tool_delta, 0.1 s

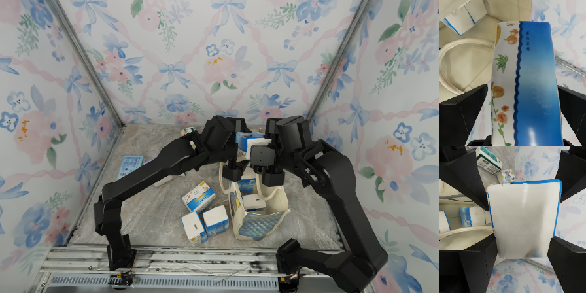R 141 458 373, -24 61 75, 3 -77 64, 52. L 96 473 389, 73 46 52, 3 -77 64, 86. Camera 867, 1 77 63, 100 -1 0

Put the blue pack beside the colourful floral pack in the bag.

R500499501500500500460 L501500495500500500499
